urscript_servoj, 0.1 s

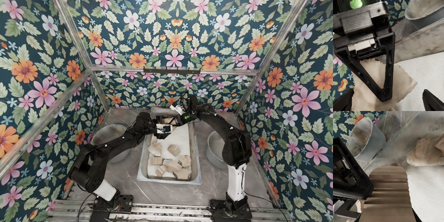R joints 25 118 108 -49 -46 -5, 396 12 213, 0 80 -61, 69 -44 -57, 37. L joints -24 89 54 15 32 59, 373 36 220, 48 -81 -33, -70 -14 -70, 91. Camera -118 34 865, 69 2 -72, 4 -100 1
servoj([0.4407, 2.0561, 1.8889, -0.8621, -0.7952, -0.0928]) # right
rq_move(153) # right
servoj([-0.4111, 1.5588, 0.9361, 0.2535, 0.5650, 1.0252]) # left
rq_move(4) # left

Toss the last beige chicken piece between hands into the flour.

rq_move(155) # right
servoj([-0.4317, 1.6167, 0.9846, 0.2593, 0.5357, 1.0138]) # left
rq_move(0) # left
